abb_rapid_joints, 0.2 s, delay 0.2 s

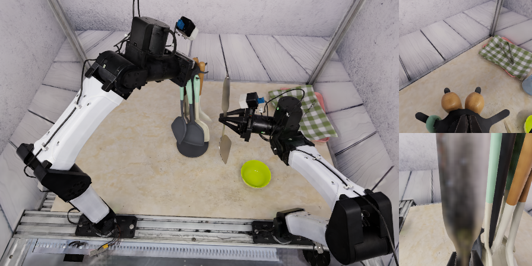R joints 14 69 42 19 -65 -6, 275 -82 290, 22 97 -5, 98 -22 -1, 8. L joints -39 95 119 -52 1 0, 359 19 421, 68 -56 -46, -63 -77 1, 0. Camera -142 -11 825, 56 1 -83, 3 -100 2
T_ROB_R: MoveAbsJ [13.9,69.4,42.3,18.6,-64.7,-6.3], vmax, fine, tool0;
T_ROB_R: g_MoveTo 7.7;
T_ROB_L: MoveAbsJ [-38.5,95.3,118.7,-52.3,1.3,-0.1], vmax, fine, tool0;
T_ROB_L: g_MoveTo 0.0;

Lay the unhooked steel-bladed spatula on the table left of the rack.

T_ROB_R: MoveAbsJ [28.2,60.9,47.2,10.4,-61.3,-0.5], vmax, fine, tool0;
T_ROB_R: g_MoveTo 0.0;
T_ROB_L: MoveAbsJ [-33.5,69.8,83.6,-30.8,30.4,5.0], vmax, fine, tool0;
T_ROB_L: g_MoveTo 15.0;
